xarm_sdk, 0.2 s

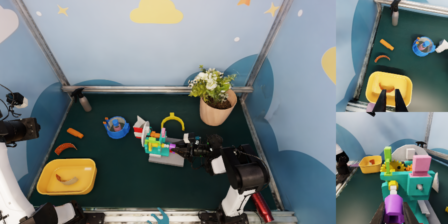R 283 -96 149, 16 99 -2, 99 -16 -3, 26. L 239 406 370, 63 12 -77, 20 -98 0, 14. Camera -117 -63 898, 63 0 -77, 0 -100 0
right.set_servo_cartesian([282.8, -95.5, 149.3, -129.9, -87.9, 30.7])
right.set_gripper_position(225)
left.set_servo_cartesian([239.5, 406.2, 369.9, 179.8, -39.6, 11.4])
left.set_gripper_position(121)

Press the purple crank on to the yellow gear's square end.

right.set_servo_cartesian([282.8, -95.3, 150.9, -139.3, -88.3, 40.1])
right.set_gripper_position(4)
left.set_servo_cartesian([239.4, 406.0, 369.8, 179.9, -39.6, 11.3])
left.set_gripper_position(122)
